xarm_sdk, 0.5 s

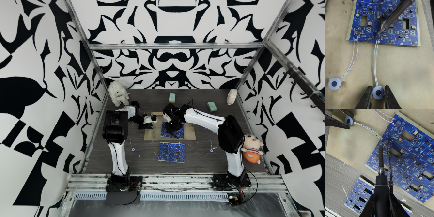R 292 37 87, 5 25 -97, 43 -88 -21, 23. L 364 167 22, -4 -63 -78, -100 6 0, 17. Camera -131 93 900, 60 -2 -80, -3 -100 0
right.set_servo_cartesian([291.7, 36.9, 87.4, -167.7, -8.6, 24.0])
right.set_gripper_position(212)
left.set_servo_cartesian([363.7, 166.6, 21.5, 179.9, -39.0, -93.3])
left.set_gripper_position(156)

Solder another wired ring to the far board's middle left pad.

right.set_servo_cartesian([292.7, 39.1, 78.0, -167.7, -8.2, 23.9])
right.set_gripper_position(0)
left.set_servo_cartesian([363.6, 167.5, 18.7, 180.4, -38.8, -93.5])
left.set_gripper_position(122)
